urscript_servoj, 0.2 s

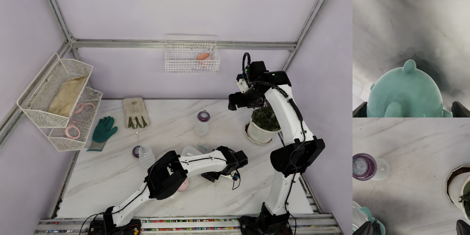R joints 9 112 130 -83 -1 0, 430 -229 273, 40 8 -91, 17 -98 -1, 89. L joints -68 136 114 -63 -30 50, 258 -106 42, 49 13 -86, -80 47 -38, 86. Camera -143 82 870, 65 -3 -76, -2 -100 2
servoj([0.1541, 1.9550, 2.2655, -1.4512, -0.0126, -0.0040]) # right
rq_move(10) # right
servoj([-1.1910, 2.3680, 1.9849, -1.1019, -0.5287, 0.8661]) # left
rq_move(19) # left

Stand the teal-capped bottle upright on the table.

rq_move(7) # right
servoj([-1.1792, 2.3824, 1.9949, -1.1004, -0.5278, 0.8618]) # left
rq_move(133) # left
